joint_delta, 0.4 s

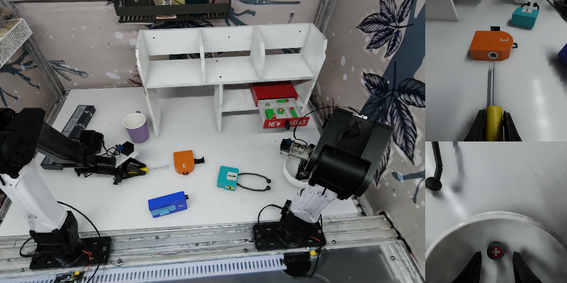R joints -37 81 44 -55 -14 -95, 188 -394 41, 13 22 -97, 86 -51 -1, 36. L joints -4 101 31 1 59 66, 257 141 20, 12 -87 -49, -99 -14 1, 19. Camera -227 -69 712, 65 -5 -76, -8 -100 -1

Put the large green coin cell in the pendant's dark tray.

R504476552425500500501 L500500500500500500481
